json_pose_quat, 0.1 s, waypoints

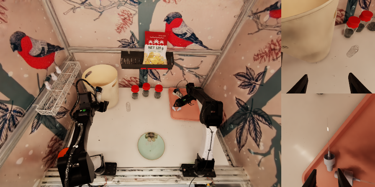R 470 -240 65, 13 44 -89, 57 -76 -30, 34. L 351 321 242, 78 -18 -60, -25 -97 -4, 66. Camera -153 78 916, 66 -1 -75, 1 -100 3
{"right": {"position": [0.470, -0.240, 0.065], "rotation": [0.199, -0.930, -0.279, -0.132], "gripper": 0.034}, "left": {"position": [0.351, 0.321, 0.242], "rotation": [0.040, 0.886, -0.119, 0.445], "gripper": 0.066}}

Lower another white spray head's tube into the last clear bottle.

{"right": {"position": [0.469, -0.236, 0.057], "rotation": [0.189, -0.929, -0.279, -0.151], "gripper": 0.033}, "left": {"position": [0.368, 0.285, 0.217], "rotation": [0.095, 0.859, -0.205, 0.460]}}
